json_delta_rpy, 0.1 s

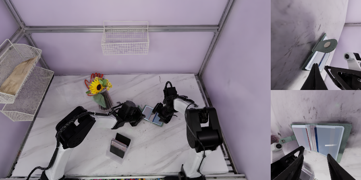R 354 -198 45, 18 42 -89, -49 -75 -45, 56. L 371 -120 22, 39 -68 -62, 35 -52 78, 0. Camera -115 -65 882, 63 -1 -78, -2 -100 0

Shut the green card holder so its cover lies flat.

{"right": {"position": {"x": -5.2, "y": -4.9, "z": -0.3}, "rotation": {"roll": 1.9, "pitch": -1.2, "yaw": 0.3}, "grip": 0.53}, "left": {"grip": 0.01}}
